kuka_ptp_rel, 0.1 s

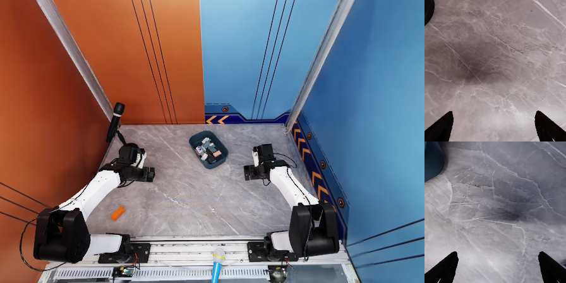R joints 6 79 52 -37 -1 0, 320 -273 103, 44 5 -90, 10 -99 0, 93. L joints -5 78 51 -36 0 0, 318 274 103, 45 -4 -89, -9 -100 0, 93. Camera -126 -61 874, 64 0 -76, -1 -100 -1

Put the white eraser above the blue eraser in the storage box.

END
